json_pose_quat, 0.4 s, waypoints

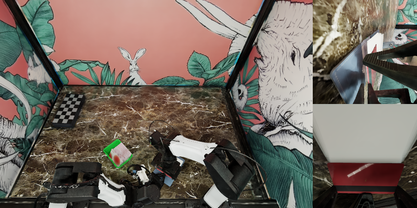R 152 -122 35, -14 8 -99, -55 -84 1, 85. L 134 -113 29, 67 -58 -47, 35 -31 88, 5. Camera -128 -75 881, 63 -1 -77, 0 -100 1
{"right": {"position": [0.152, -0.122, 0.035], "rotation": [0.017, -0.955, 0.285, 0.079], "gripper": 0.085}, "left": {"position": [0.134, -0.113, 0.029], "rotation": [0.469, 0.781, 0.354, 0.213], "gripper": 0.005}}

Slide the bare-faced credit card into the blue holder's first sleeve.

{"right": {"position": [0.154, -0.128, 0.032], "rotation": [0.008, -0.955, 0.288, 0.071], "gripper": 0.081}, "left": {"position": [0.126, -0.111, 0.029], "rotation": [0.466, 0.786, 0.352, 0.200], "gripper": 0.006}}
